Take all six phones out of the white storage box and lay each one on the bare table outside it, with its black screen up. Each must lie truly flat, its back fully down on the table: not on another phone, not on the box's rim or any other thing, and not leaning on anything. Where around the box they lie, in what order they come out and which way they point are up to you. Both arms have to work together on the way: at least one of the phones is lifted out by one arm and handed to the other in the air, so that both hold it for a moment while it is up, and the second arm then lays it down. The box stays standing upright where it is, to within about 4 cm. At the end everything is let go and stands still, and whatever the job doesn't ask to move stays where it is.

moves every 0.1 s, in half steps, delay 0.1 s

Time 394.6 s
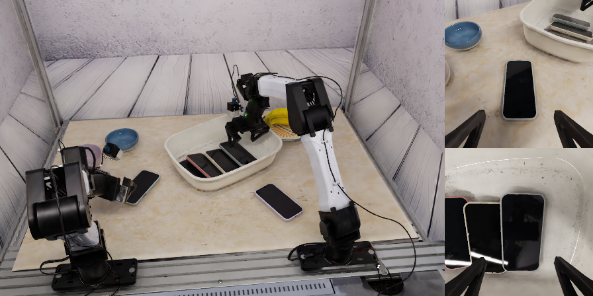C537 R514699521476596512582514555087 L423694468536558573590498457086

R497502500
R497496500
R499496502
hold
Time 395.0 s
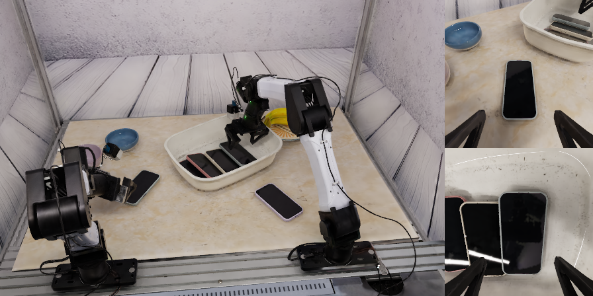C537 R513701521476596510582515555087 L423694468536558573590498457086

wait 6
R499516502497500500500
R499530502494500498500
R499540502493500496500
R499542502493500496500
R500526500
R500516503497500500500
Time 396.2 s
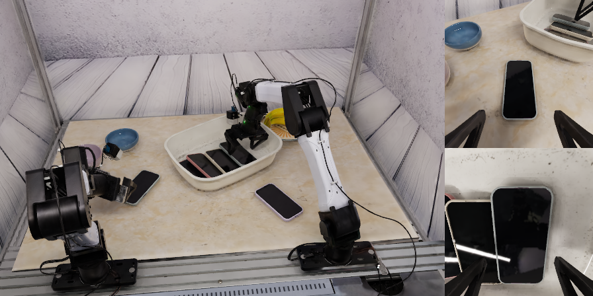C537 R513707520477597506583516554087 L423694468536558573590498457086

R500512503498500499500
R499516502
R500520500497500497500
R501520498496500499500
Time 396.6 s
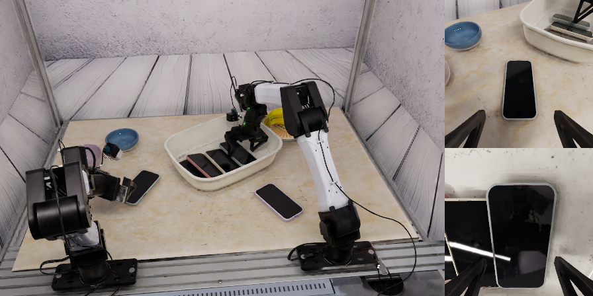C537 R513708520478597505583516554087 L423694468536558573590498457086

R503522497494500498500
R500516497
R498508499
R500504500
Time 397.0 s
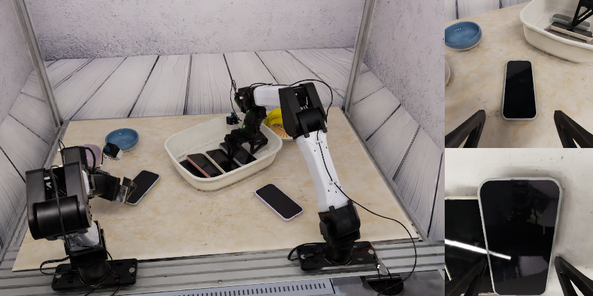C537 R513711520479598503583517554087 L423694468536558573590498457086

R500500500
hold
hold
hold
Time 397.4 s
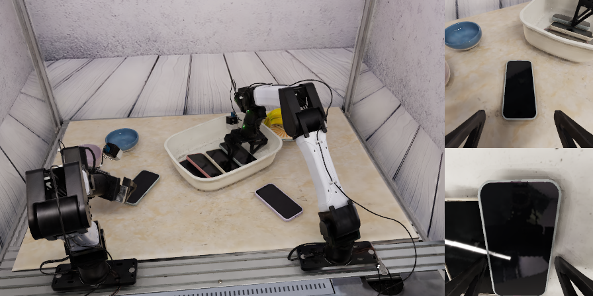C537 R513711520478598503583517554087 L423694468536558573590498457086

R503504497
R503502497
hold
hold
R500502500500500500460
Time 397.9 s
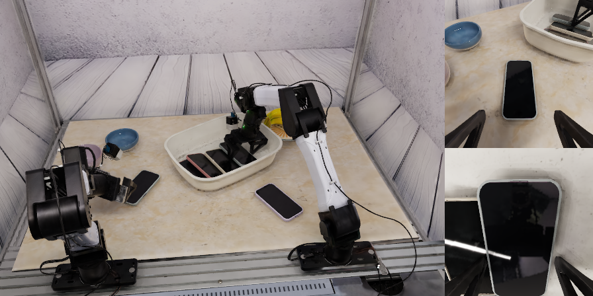C537 R513711520479598503583517554087 L423694468536558573590498457086

R500500500500500500460
R500502500501500498460
R500502500501500498460
R503502500501500498460
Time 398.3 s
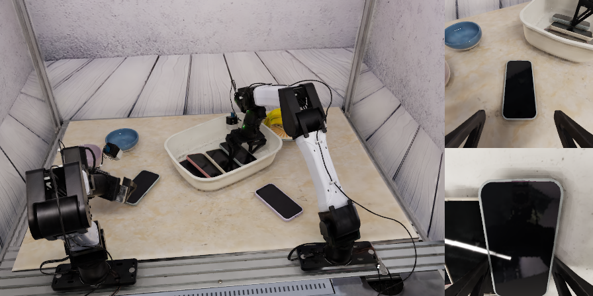C537 R513711520478598503583517554075 L423694468536558573590498457086

R506480499
R507460498
R513422497
R518384500505500497490
R530354501509498495490
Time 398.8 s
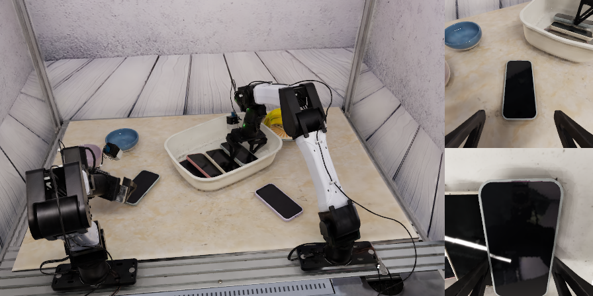C537 R514708518480598500583517553075 L423694468536558573590498457086

R543332499512498495490
R577334488515496494490
R607346477514494493490
R639384467514494493490
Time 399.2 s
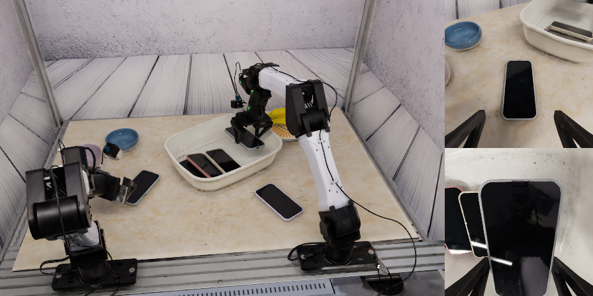C537 R518694520482598502584514553075 L423694468536558573590498457086

R656422462512494492490
R660456461510492490490
R652468470513488490490
R647470476518486491490
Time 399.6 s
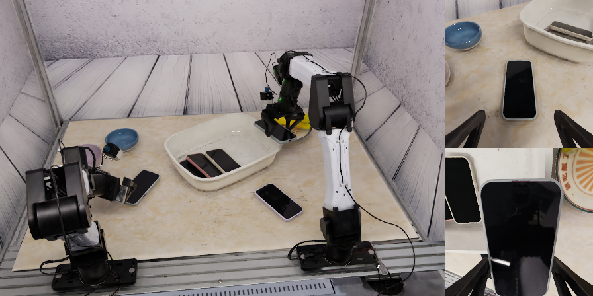C537 R546683513487599502585510551075 L423694468536558573590498457086

R643470481522484492490
R628494486522484492490
R613520489522484492490
R569548498518484494490
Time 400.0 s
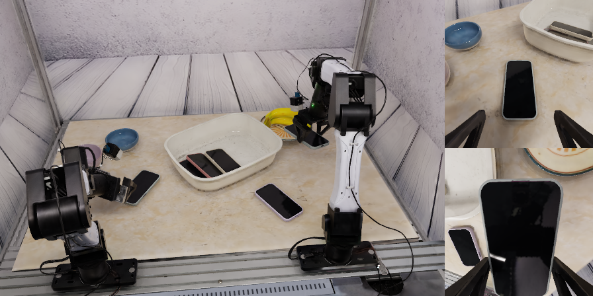C537 R567684508489599504585507552075 L423694468536558573590498457086

R538564508518486494490
R510558519521488497490
R502552525520490498490
R503542528520494498490
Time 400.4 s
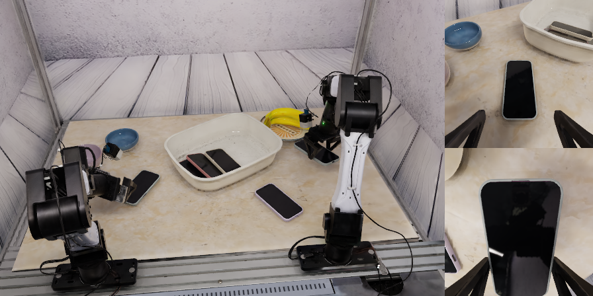C537 R577699504491599504583505555075 L423694468536558573590498457086

R503540528517496498490
R502540523513496500490
R500540518508496499490
R499532514508496499490
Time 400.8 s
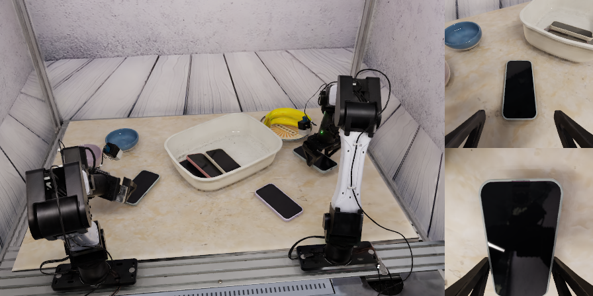C537 R577707506491599507583503556075 L423694468536558573590498457086

R499524514508496499490
R498518512508496499490
R500516513507498501490
R500510510507498501490
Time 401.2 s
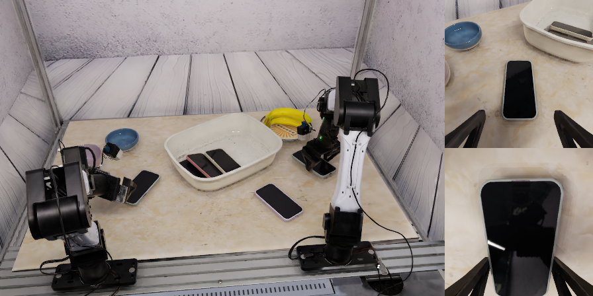C537 R577711507491599509582502557075 L423694468536558573590498457086

R499504507506498499490
R498498506506496499490
R498498506
R499498504
R501498506
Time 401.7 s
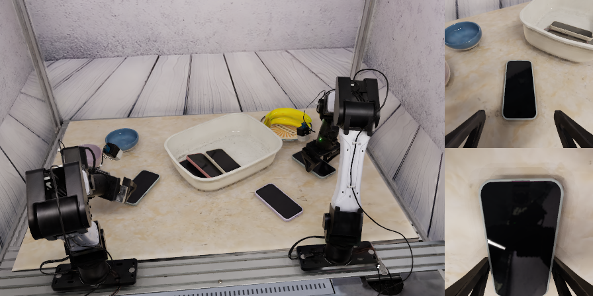C537 R577713507492599509582502557075 L423694468536558573590498457086

R501498506
R499498504
R499498504
R499496504
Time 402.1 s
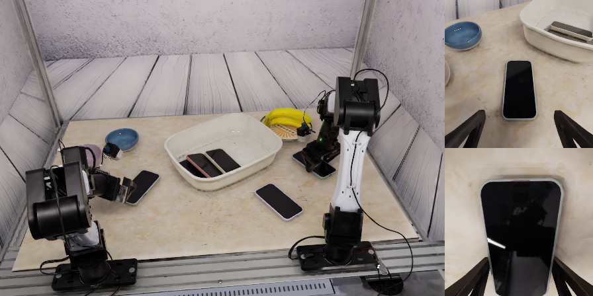C537 R577713507492599510582501558075 L423694468536558573590498457086

R499496504
R499496504
R499496504
R499496504502500501514
R500496503502500501513
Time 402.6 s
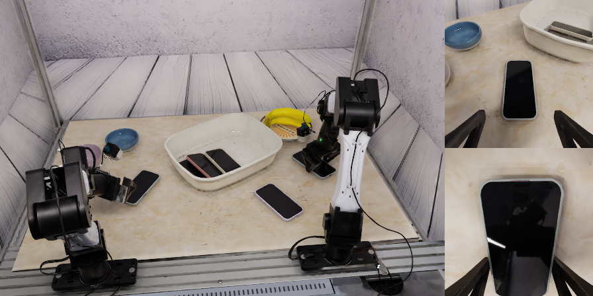C537 R577713507492599511582501558075 L423694468536558573590498457086

R500496500499500502512
R499498494
R499498492
R499498494
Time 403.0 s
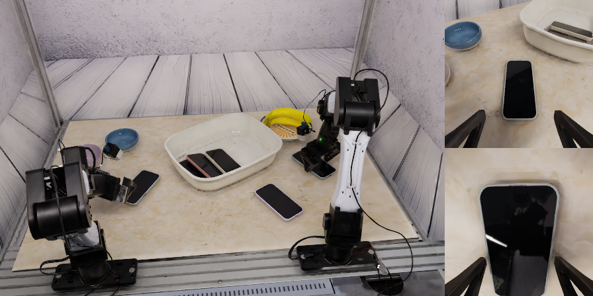C537 R577713508492599513582500558087 L423694468536558573590498457086

R497476495
R494456498
R476424501500502503500
R457398501
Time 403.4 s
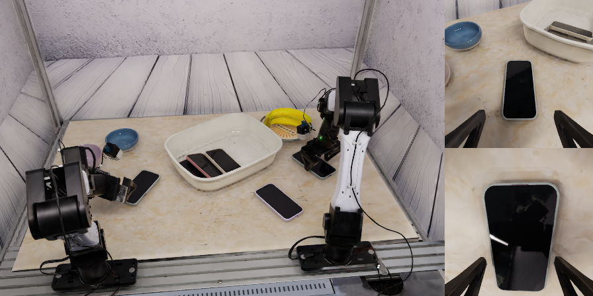C537 R577711508491599511582501558087 L423694468536558573590498457086

R432378501499502507500
R419374498498504509500
R404390491494506511500
R393408482488508511500
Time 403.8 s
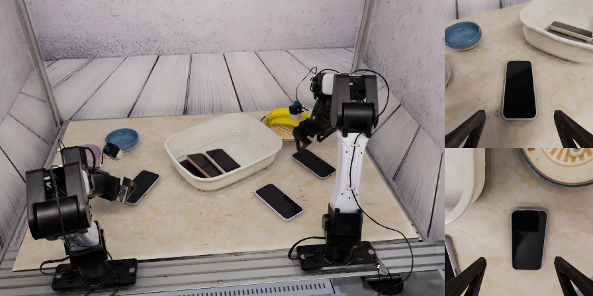C537 R567692512489598515580500559087 L423694468536558573590498457086

R373438481488508511500
R359460485488510511500
R351492489487510510500
R349512497487512510500
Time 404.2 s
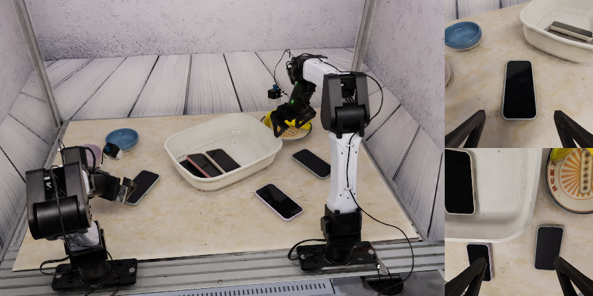C537 R546680512483598514579505561087 L423694468536558573590498457086

R358536502488514508500
R367546504489514507500
R377554510492514506500
R381556518496514507500
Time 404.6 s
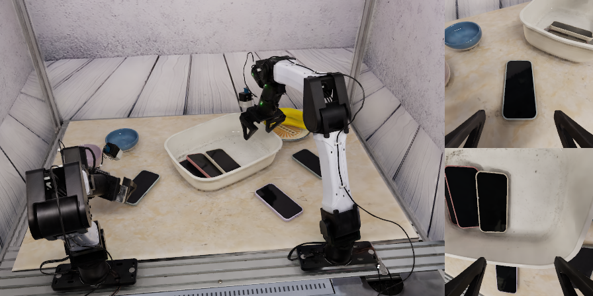C537 R523683510479598508579512560087 L423694468536558573590498457086

R394558519498514509500
R405558518501512508500
R422552519501510508500
R434546521502510507500
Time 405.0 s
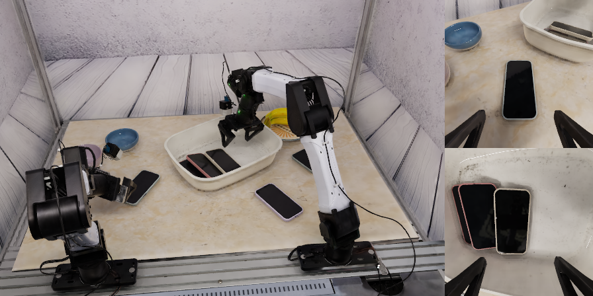C537 R507691511477597507580515557087 L423694468536558573590498457086

R449542520503508505500
R460540517502506504500
R473538514
R480538512
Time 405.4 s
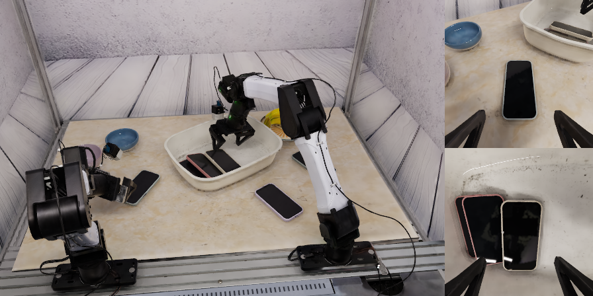C537 R500696512475596507581517556087 L423694468536558573590498457086

R485532509
R488526505
R490526502
R493526499
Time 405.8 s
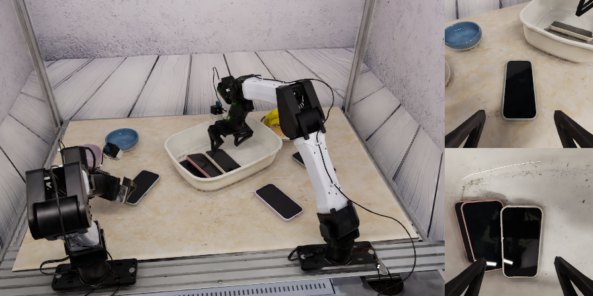C537 R499697513474596509581517555087 L423694468536558573590498457086

R493526499
R494526498
R497520497
R501510498
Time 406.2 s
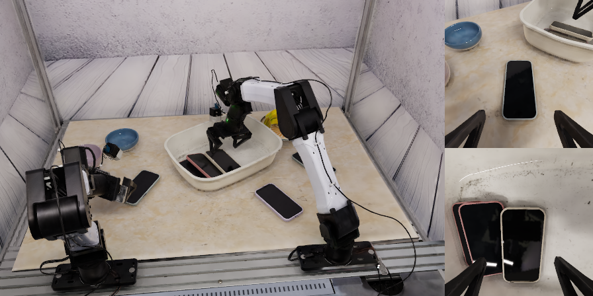C537 R498700513474596508582518555087 L423694468536558573590498457086

hold
R503496503
R502496501
R502496501
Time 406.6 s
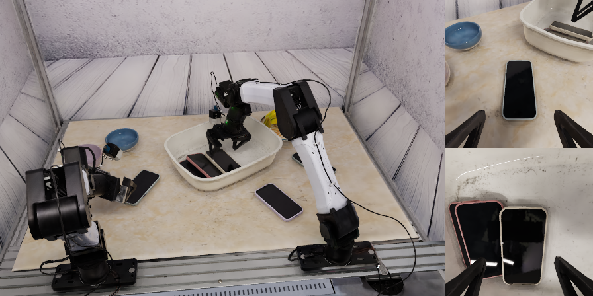C537 R498701513474596508582517555087 L423694468536558573590498457086

R502496501
R502496501
R502498501
R502496501
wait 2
R503514497497500497500
R502528494495500496500
R504538493492500494500
R503546490491500492500
R503542490491500495500
R502532491493500496500
R499526492494500498500
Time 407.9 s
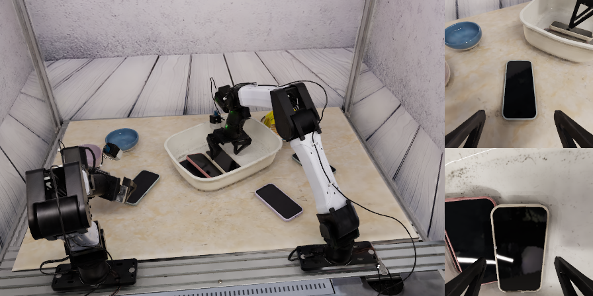C537 R499705513477597505583517554087 L423694468536558573590498457086

R499528492494500498500
R500532490493500496500
R499534489493498496500
R499530489493498496500
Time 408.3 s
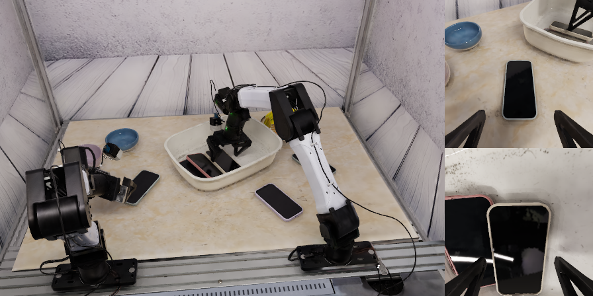C537 R499708512478597504583517553087 L423694468536558573590498457086

R498524490
R498516493
R498512493
R498510493
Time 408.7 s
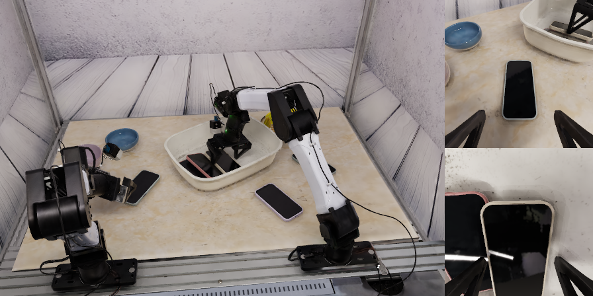C537 R499710512479598502583517553087 L423694468536558573590498457086

R498510493
R498510493
R498506496
R500504497
hold
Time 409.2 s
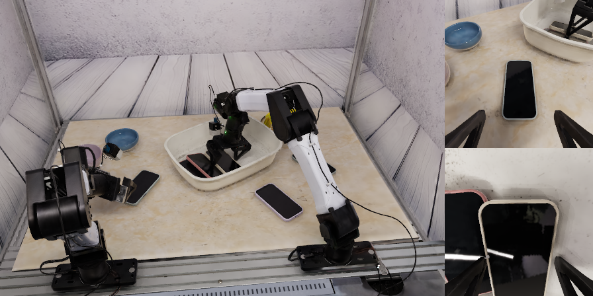C537 R499711511479598501583517553087 L423694468536558573590498457086

hold
hold
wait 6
R499496502502500501460
R499498502502500501460
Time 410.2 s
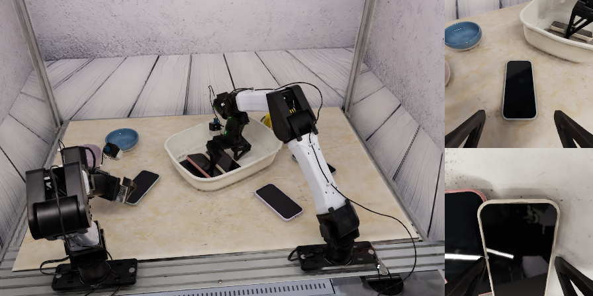C537 R499711511479598501583517553081 L423694468536558573590498457086

R502498501503500500460
R502498501500500500460
R502498501500500500460
R502476501
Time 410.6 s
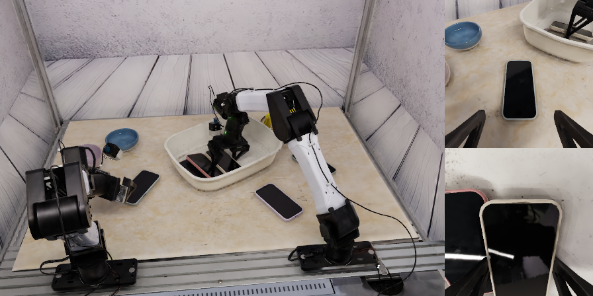C537 R499711511479598501583517553076 L423694468536558573590498457086

R500454500
R500410503504500498490
R499374504505500497490
R510348500509498495490
R523338488509498492490
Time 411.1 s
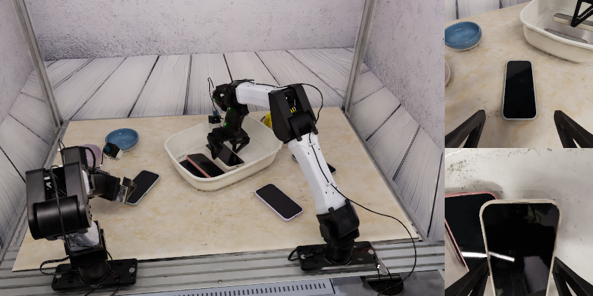C537 R498701512480598501583517553076 L423694468536558573590498457086

R573368456506498487490
R613388432504498485490
R646416418506498487490
R658438428513498490490
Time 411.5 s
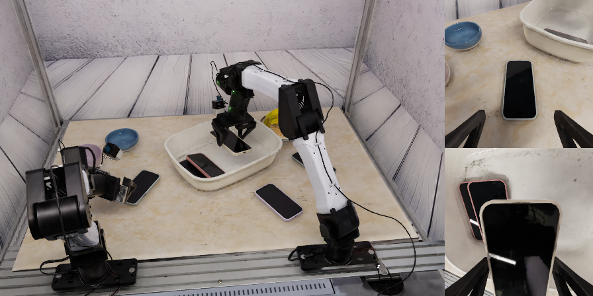C537 R506686505485599501582513555076 L423694468536558573590498457086

R659460442516498493490
R649472452519496492490
R641478455521492494490
R639482451521492494490
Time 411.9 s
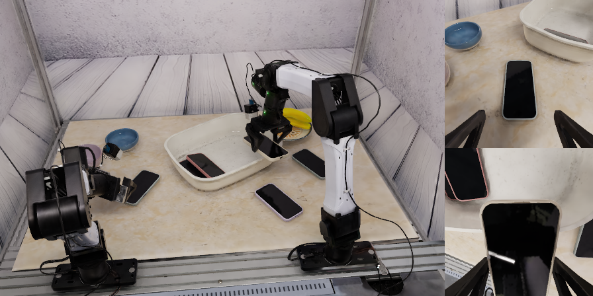C537 R533681491490600501584508554076 L423694468536558573590498457086

R633506452521492494490
R624528457519490492490
R593560473515490494490
R565578487514490496490
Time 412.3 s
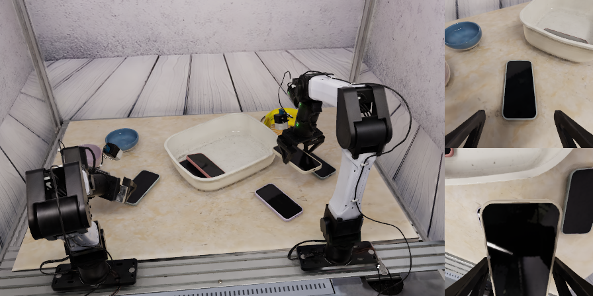C537 R555685480492600504584504554076 L423694468536558573590498457086

R540580505515490497490
R527574514517492498490
R519556524518494500490
R518552525518498500490
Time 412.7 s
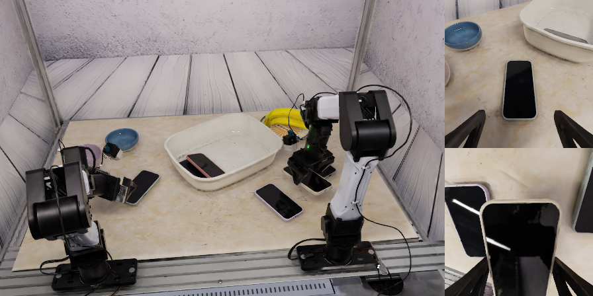C537 R561699475493600503582504557076 L423694468536558573590498457086

R515546523514498499490
R512546517511500499490
R509536518508500499490
R507532516508500499490
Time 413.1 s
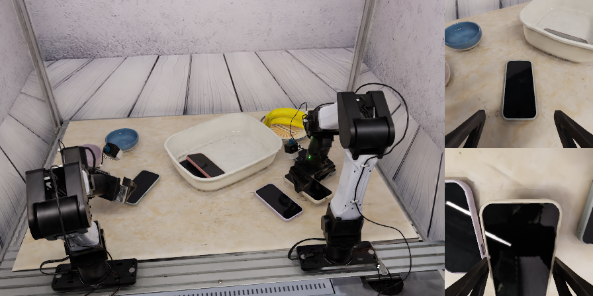C537 R563708476493600507582502558076 L423694468536558573590498457086

R506526515507500501490
R507524511506500499490
R505514509
R504508508
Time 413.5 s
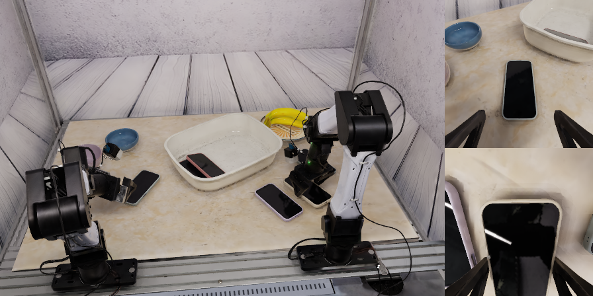C537 R563712477493599508581501558076 L423694468536558573590498457086

R505502507
R505502504
R506502502
R504502501
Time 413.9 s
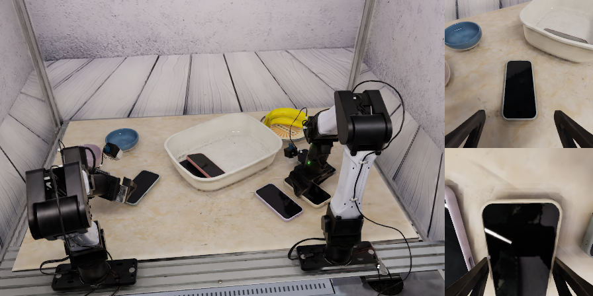C537 R563712478493599509581500558076 L423694468536558573590498457086

R504502501
hold
hold
hold
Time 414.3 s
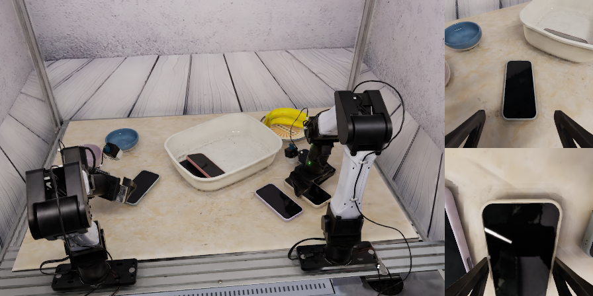C537 R564713478493599510581500558076 L423694468536558573590498457086

hold
hold
R501500498500500500514
R501500498500500500512
R500500500500500500511
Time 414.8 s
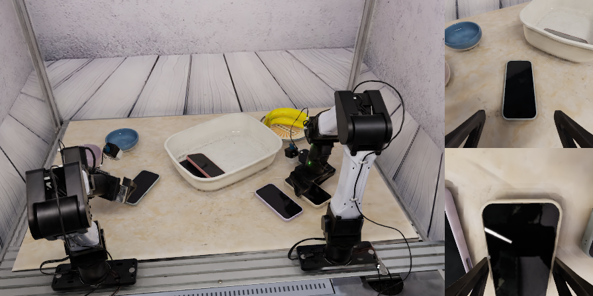C537 R564713478493599510582500558081 L423694468536558573590498457086

hold
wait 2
R496480499
R492458501
R464428512499500504500
